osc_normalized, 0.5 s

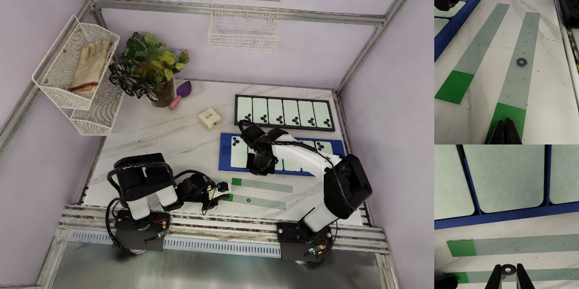R 208 -119 71, -1 0 -100, -12 -99 0, 13. L 117 -3 14, 16 -86 -49, -98 -18 -1, 3. Camera -158 34 919, 49 1 -87, 7 -100 2

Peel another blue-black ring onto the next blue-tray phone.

[0.457, 0.003, -0.002, -0.008, 0.005, 0.000, 0.86, 0.000, 0.000, 0.000, 0.000, 0.000, 0.000, 0.92]
